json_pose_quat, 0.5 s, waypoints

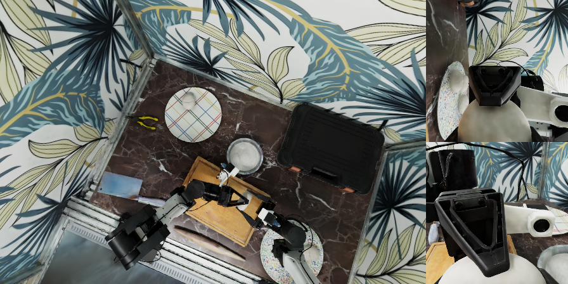R 293 -2 149, 17 98 -1, 98 -17 0, 67. L 293 3 150, 17 -99 0, 1 0 100, 54. Camera 331 141 909, 14 6 -99, 42 -91 0
{"right": {"position": [0.293, -0.002, 0.149], "rotation": [0.453, -0.545, -0.456, -0.539], "gripper": 0.067}, "left": {"position": [0.293, 0.003, 0.150], "rotation": [0.704, 0.705, 0.064, 0.058], "gripper": 0.054}}

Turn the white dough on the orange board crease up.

{"right": {"rotation": [0.453, -0.545, -0.456, -0.538], "gripper": 0.091}, "left": {"position": [0.292, 0.004, 0.152], "rotation": [0.703, 0.706, 0.060, 0.062], "gripper": 0.045}}
